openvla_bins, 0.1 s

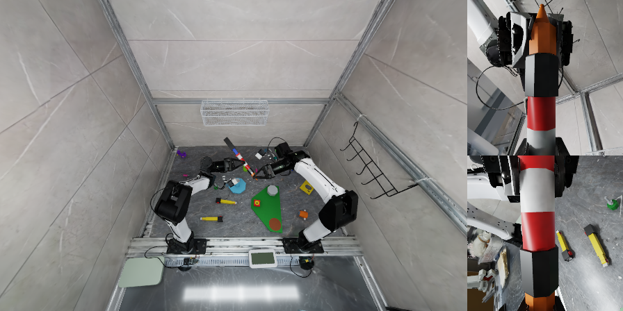R 113 105 728, -90 39 20, 23 2 97, 19. L 47 39 742, 98 -14 -10, 12 8 99, 20. Camera 910, 0 -65 -76

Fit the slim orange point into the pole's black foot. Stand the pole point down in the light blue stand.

128 128 128 126 125 130 0 128 128 128 128 128 128 0
